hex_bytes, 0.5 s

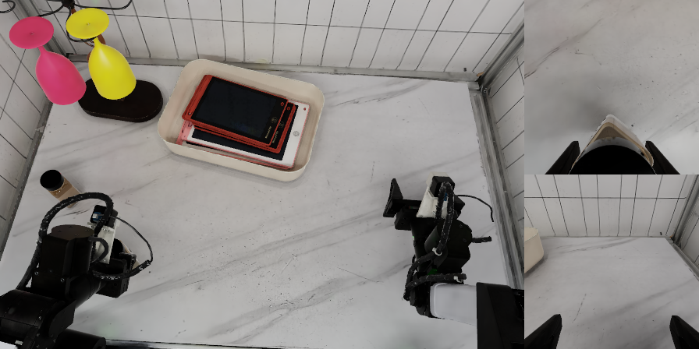R 335 770 337, 8 24 97, 100 -1 -8, 92. L -266 760 185, 12 84 53, 98 0 -21, 55. Camera 877, 1 90 43, 100 -1 0

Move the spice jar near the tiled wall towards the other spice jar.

80080080080080080000086354084A9AA7F4599D93
